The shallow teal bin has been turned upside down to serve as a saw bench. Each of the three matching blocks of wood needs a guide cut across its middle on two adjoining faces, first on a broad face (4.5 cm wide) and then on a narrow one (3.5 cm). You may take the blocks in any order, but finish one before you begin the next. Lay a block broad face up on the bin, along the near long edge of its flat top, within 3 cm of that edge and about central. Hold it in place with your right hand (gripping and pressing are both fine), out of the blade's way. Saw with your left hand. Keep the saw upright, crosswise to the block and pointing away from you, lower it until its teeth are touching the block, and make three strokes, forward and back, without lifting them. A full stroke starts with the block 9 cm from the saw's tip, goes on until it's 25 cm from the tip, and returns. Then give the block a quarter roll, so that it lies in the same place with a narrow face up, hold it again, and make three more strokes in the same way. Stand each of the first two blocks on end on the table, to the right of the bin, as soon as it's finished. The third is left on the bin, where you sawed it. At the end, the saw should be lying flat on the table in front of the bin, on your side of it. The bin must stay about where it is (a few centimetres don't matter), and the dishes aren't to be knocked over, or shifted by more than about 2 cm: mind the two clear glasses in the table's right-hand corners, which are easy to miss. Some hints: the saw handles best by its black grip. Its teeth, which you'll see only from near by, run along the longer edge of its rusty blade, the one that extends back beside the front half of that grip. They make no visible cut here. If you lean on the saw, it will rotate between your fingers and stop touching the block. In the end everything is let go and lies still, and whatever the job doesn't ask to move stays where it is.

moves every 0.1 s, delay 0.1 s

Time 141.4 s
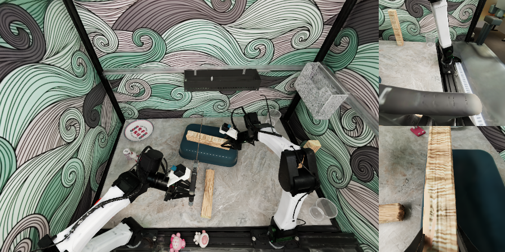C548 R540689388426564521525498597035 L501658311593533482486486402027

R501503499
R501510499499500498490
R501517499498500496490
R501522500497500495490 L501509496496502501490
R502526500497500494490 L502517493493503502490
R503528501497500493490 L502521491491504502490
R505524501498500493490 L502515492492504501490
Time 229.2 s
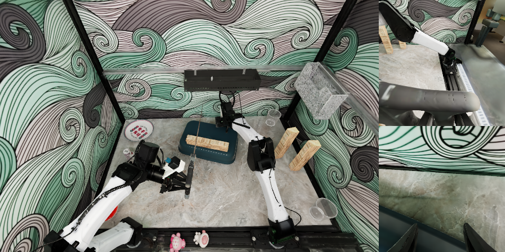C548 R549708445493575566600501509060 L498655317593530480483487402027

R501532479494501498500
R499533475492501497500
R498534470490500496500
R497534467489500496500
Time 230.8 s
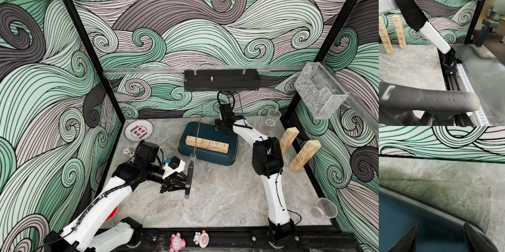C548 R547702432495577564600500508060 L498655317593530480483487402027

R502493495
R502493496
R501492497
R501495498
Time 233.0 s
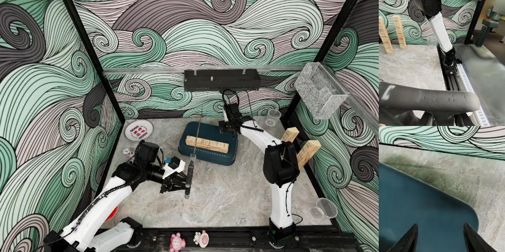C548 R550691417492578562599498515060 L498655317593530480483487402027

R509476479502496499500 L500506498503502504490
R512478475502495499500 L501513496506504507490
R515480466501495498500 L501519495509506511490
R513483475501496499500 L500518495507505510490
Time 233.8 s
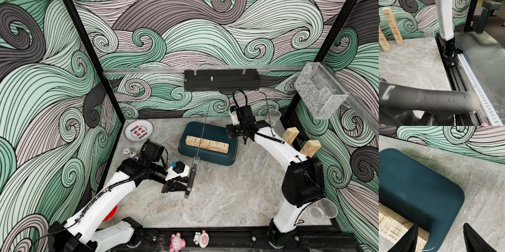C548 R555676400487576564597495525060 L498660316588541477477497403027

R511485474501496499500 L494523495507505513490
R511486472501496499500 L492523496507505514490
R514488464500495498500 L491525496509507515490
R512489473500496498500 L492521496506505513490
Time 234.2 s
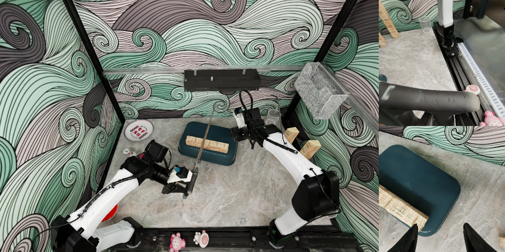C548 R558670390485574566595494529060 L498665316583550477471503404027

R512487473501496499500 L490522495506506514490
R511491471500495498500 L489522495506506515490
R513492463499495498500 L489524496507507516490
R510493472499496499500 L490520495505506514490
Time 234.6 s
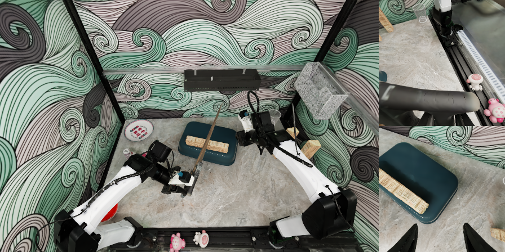C548 R561664381483572567594492533060 L497669317577560477465509407027

R510491472500496499500 L488521496505506514490
R510494470500495498500 L486521497505506515490
R512495463500495498500 L485522497506507517490
R510495472500496499500 L487519495504505515490
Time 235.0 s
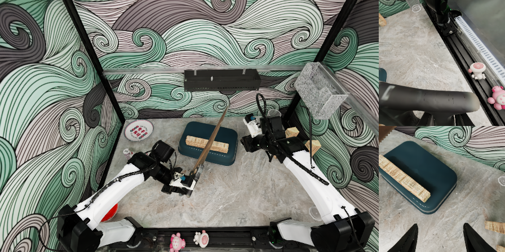C548 R564659371480570569592490537060 L496674318570568478459514410027

R509494472500496499500 L485519495504506515490
R509496470500495499500 L483520496504506516490
R510496463499495498500 L482521497505506518490
R508497472499496499500 L484518495503505516490
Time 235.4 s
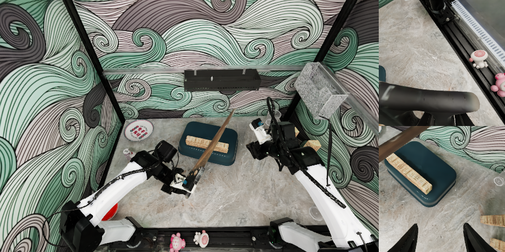C548 R567654360478567571591487541060 L494677319562576480452517414027

R506496472500495499500 L482517494503505516490
R507499470499495498500 L481517495503505517490
R508497463500495498500 L480519496504506518490
R506498472500496499500 L482517495502504516490
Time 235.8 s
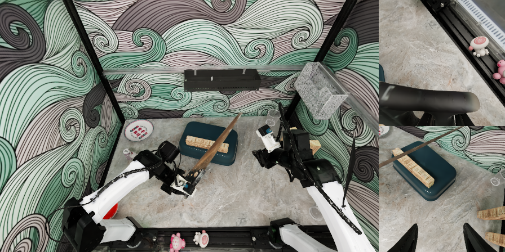C548 R570650350475564573589484544060 L493680320554582483445520419027

R502503485498497499500 L479518495504506519490
R500509497495498500500 L476519495506508521490
R499511504494499500500 L474521497508510524490
R499509505495499500500 L471523498509511526490
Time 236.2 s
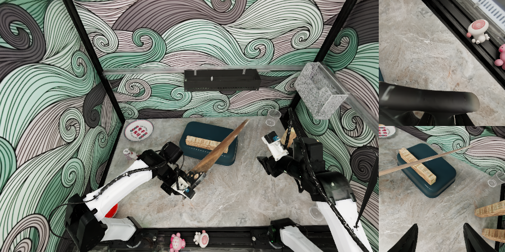C548 R571647343474562574587482546060 L491684321544589487436521426027

R499507504496500500500 L470524500510511527490
R499505504 L468524502511511527490
R500502502 L467525505511510527490
L466526507512509528490
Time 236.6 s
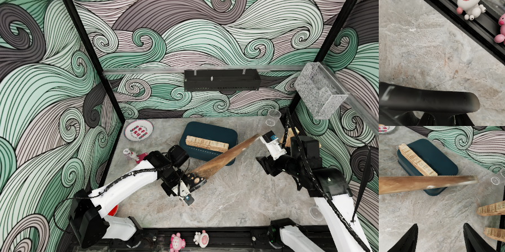C548 R571650344474565572587484547060 L488689324527596495421519442027

L466528509512508528490
L467529509511507527490
L467528507508505524490
L468527504506502523490
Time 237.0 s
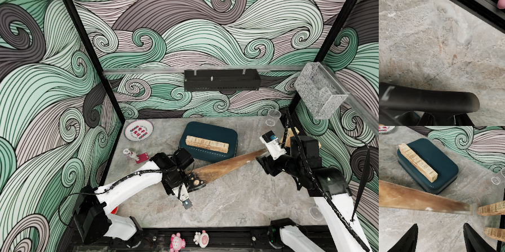C548 R571650344474565571587484547060 L485693328514599505412515454027

L469524501504500521490
L471522499503499519490
L471521497502498518490
L470521496501497518490
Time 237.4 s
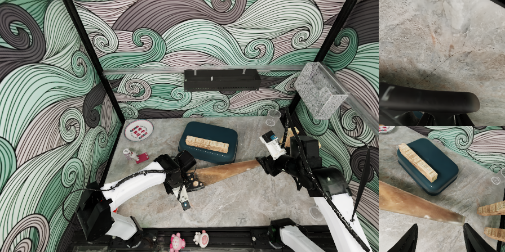C548 R571650344474565571587484547060 L484697331507599512408511462027

L470521495501497518490
L470521494501497518490
L471518493500496516490
L472515491499495515490
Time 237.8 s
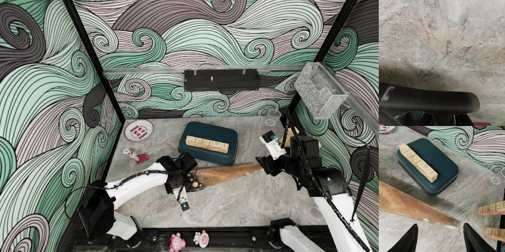C548 R571650344474565571587484547060 L483700332503599515406508466027

L472512491499493514490
L472512490498493514490
L472512489498492514490
L472512489497492514490
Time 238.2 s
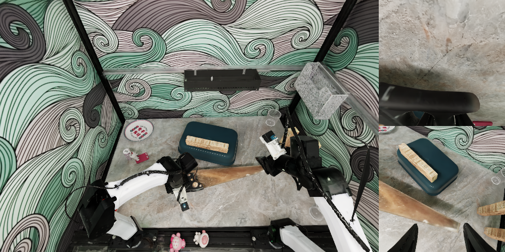C548 R571650344474565571587484547060 L482700333501599516406507467027

L474511489497492513490
L478507491498493510490
L484502493499495507490
L490500495499497504490
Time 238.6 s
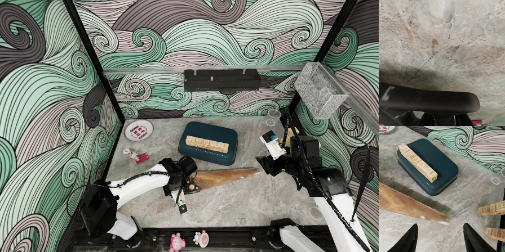C548 R571649344474565572587484547060 L478703331492599514407498463027

L495498497
L498498499
hold
hold
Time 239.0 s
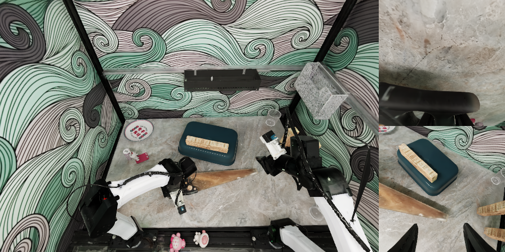C548 R571649344474565572587484547060 L476703330489598513408495461027

L501498500
L501498500
L501498501
L501498501
L501498501
L501498501
L501498501
L501510500
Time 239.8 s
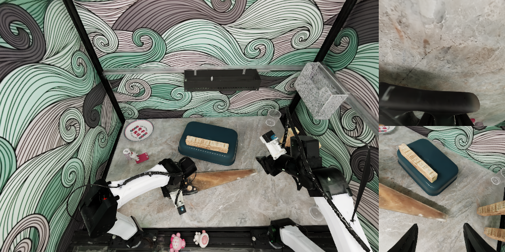C548 R571649344474565572587484547060 L476703330489598513408495461027

L501522499499500499490
L501522499
L501526498
L503527499
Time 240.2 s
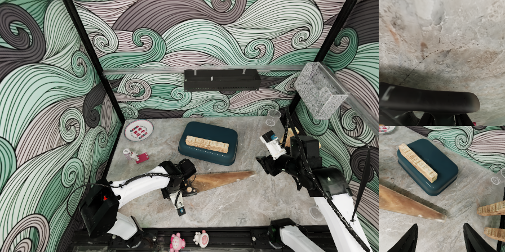C548 R571649344474565572587484547060 L475707329489598513408495461027

L504529500
L503524500
L503522500
L503520500498499499490
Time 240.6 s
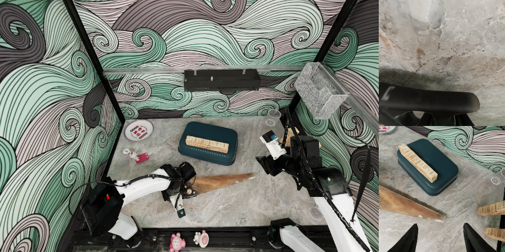C548 R571649344474565572587484547060 L475713329489598514408495461027

L502520499
L501521498497499500490
L501520497497499500490
L501520497
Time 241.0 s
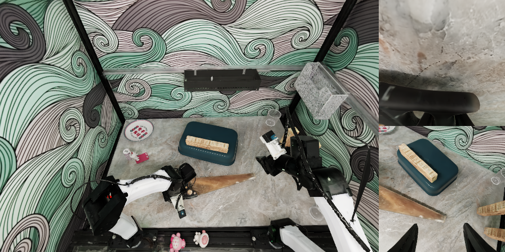C548 R571649344474565572587484547060 L476715330490599514408496461027

L500520497
L500517497
L500514497
L500511497
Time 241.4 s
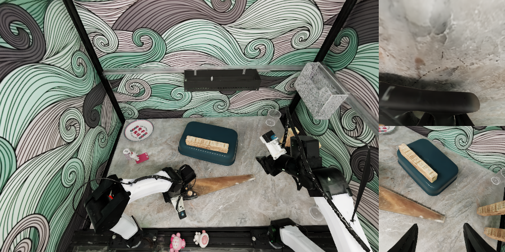C548 R571649344474565572587484547060 L476718329490599514408496461027

L500511497
L499509497
L499506498
L499502499
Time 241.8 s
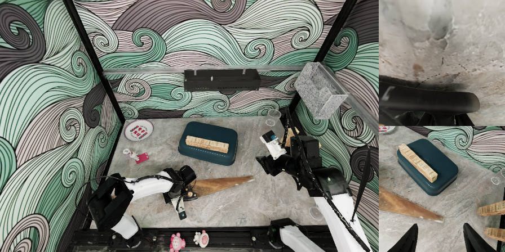C548 R571649344474565572587484547060 L476720329490599512408495461027

hold
hold
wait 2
L499500500500500501514
L499500500500500501511
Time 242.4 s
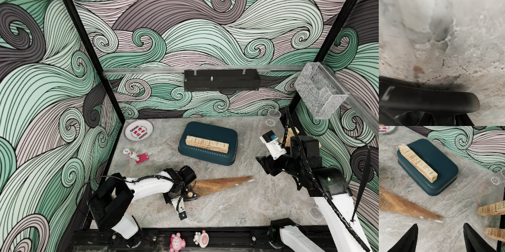C548 R571649344474565572587484547060 L476721329490599512408496461027

L499500500500500501509
L494500497498501503500
L494500496498501503500
L494500496498501503500
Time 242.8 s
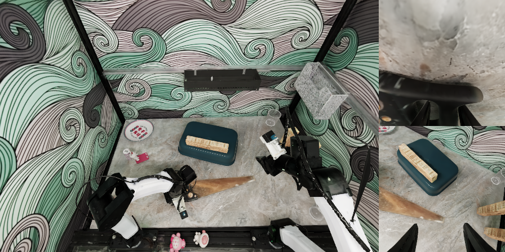C548 R571649344474565572587484547060 L477721330492599513409498460037

L496486495498501503500
L498473494498501503500
L498454494
L497443493
L495437490498501503500
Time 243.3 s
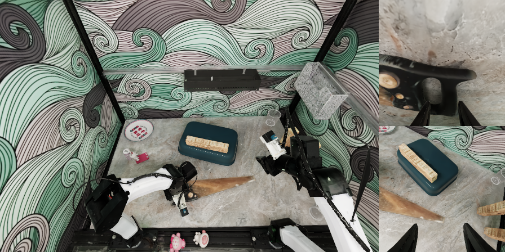C548 R571649344474565572587484547060 L479711331493599514409499460037

L491439486496501505500
L487462484495501506500
L485483484495500507500
L485499484495500507500
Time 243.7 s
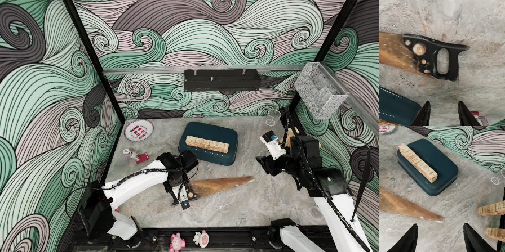C548 R571649344474565572587484547060 L480693332495599516408502460037

L490502488496501505500
L494501492497501504500
L495501493498501503500
L496501494498501502500
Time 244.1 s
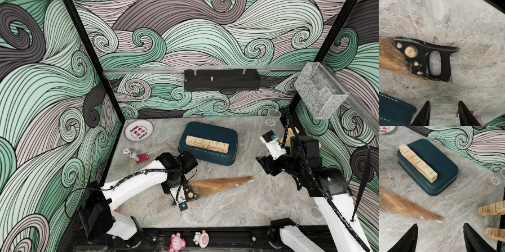C548 R571649344474565572587484547060 L478693330492599513408498460037

L497501497
L498501498
L499501499
hold
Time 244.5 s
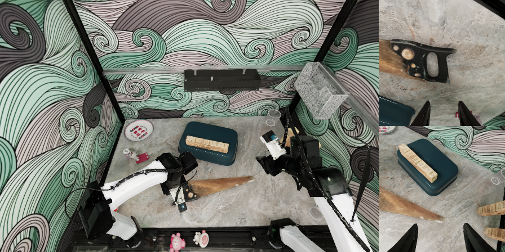C548 R571649344474565572587484547060 L477693329491599512408496460037

hold
hold
hold
hold
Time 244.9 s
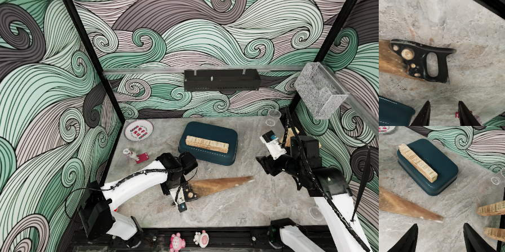C548 R571649344474565572587484547060 L477693329491599512408496460037

hold
hold
hold
hold
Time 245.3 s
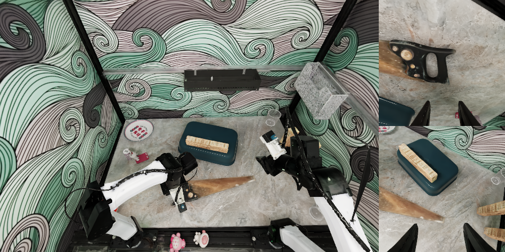C548 R571649344474565572587484547060 L477693328490599511408496460037

hold
hold
hold
hold
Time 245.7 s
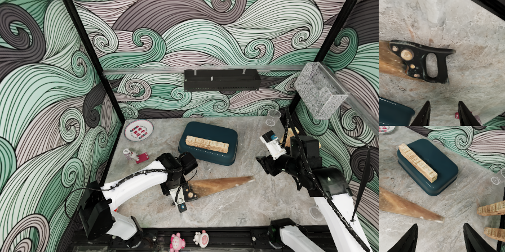C548 R571649344474565572587484547060 L477693328490599511408496460037

done
